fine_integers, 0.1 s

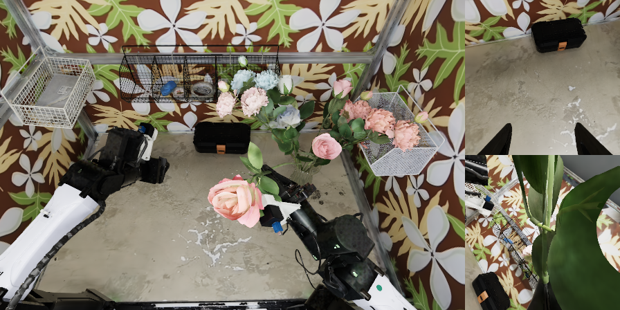R 210 -133 457, 77 56 30, 17 -64 75, 2. L 349 154 300, 68 -21 -70, -27 -96 3, 64. Camera -97 -56 899, 62 -1 -78, -2 -100 0
20966,-13296,45749,12528,12004,23413,211,34875,15399,29990,27630,-3576,11428,6398

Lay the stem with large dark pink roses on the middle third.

20477,-13689,46127,12094,11846,22846,0,33738,14995,29730,27894,-3903,10367,6356
